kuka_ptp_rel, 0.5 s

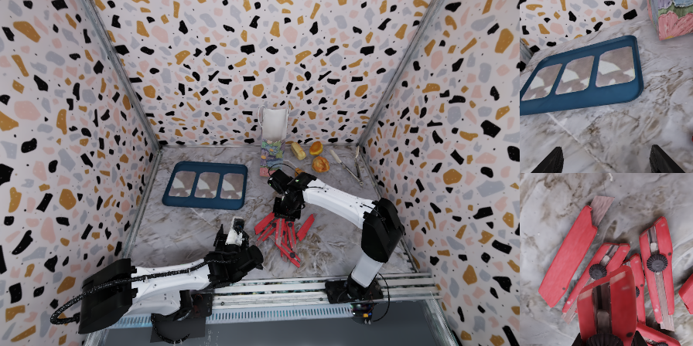R joints 40 102 81 -63 -4 57, 261 -69 107, 5 13 -99, -28 -95 -14, 32. L joints -72 69 29 -15 -66 -33, 217 130 140, 94 5 -33, -5 -95 -31, 64. Camera -113 73 882, 61 -8 -79, -9 -100 3

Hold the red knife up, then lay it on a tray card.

R: PTP_REL {A1 1.82, A2 7.66, A3 11.26, A4 1.34, A5 -2.14, A6 0.32}
R: GRIP(0.0)
L: PTP_REL {A1 -6.34, A2 5.79, A3 7.80, A4 -9.81, A5 0.02, A6 -5.72}
L: GRIP(63.3)
